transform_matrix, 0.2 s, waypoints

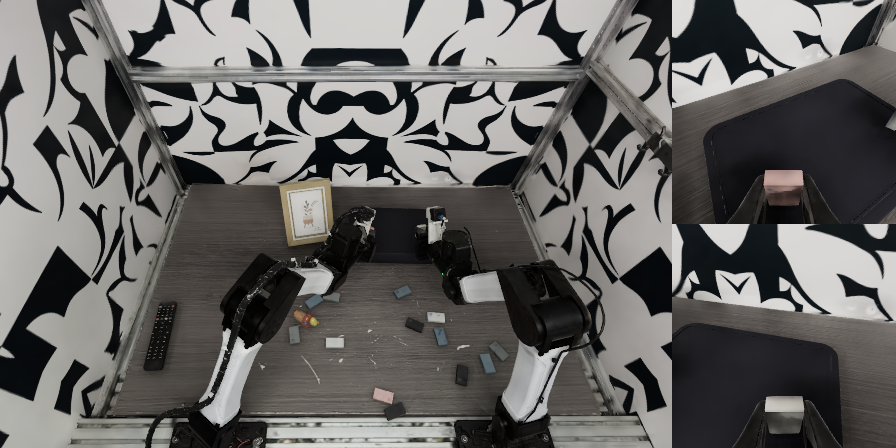R 499 -192 94, 92 20 -32, 21 -98 0, 23. L 500 -39 83, 81 -48 -35, -51 -86 0, 23. Camera -112 65 900, 62 -1 -79, -1 -100 1
right matrix: 0.317 0.210 0.925 0.499 0.066 -0.978 0.200 -0.192 0.946 -0.002 -0.324 0.094; gripper: 0.023
left matrix: 0.299 -0.509 0.807 0.500 -0.182 -0.861 -0.476 -0.039 0.937 -0.005 -0.350 0.083; gripper: 0.023

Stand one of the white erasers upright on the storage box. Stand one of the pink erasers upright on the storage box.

right matrix: 0.252 0.217 0.943 0.506 0.060 -0.976 0.209 -0.192 0.966 0.004 -0.259 0.101; gripper: 0.012
left matrix: 0.220 -0.501 0.837 0.507 -0.129 -0.865 -0.484 -0.042 0.967 -0.002 -0.255 0.102; gripper: 0.013
